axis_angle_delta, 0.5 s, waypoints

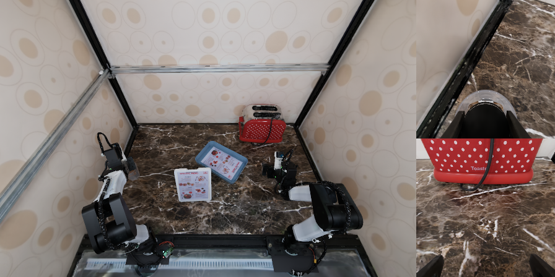R 379 -302 63, 88 0 -48, 0 -100 -1, 93. L 345 476 126, 63 31 -71, 44 -90 0, 43. Camera -125 48 884, 64 1 -76, 0 -100 0

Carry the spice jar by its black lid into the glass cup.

right position: 0.0 0.0 0.0
left position: -0.2 -0.1 -1.7; rotation: -0.52 0.85 -0.11 0.8; gripper: 0.0
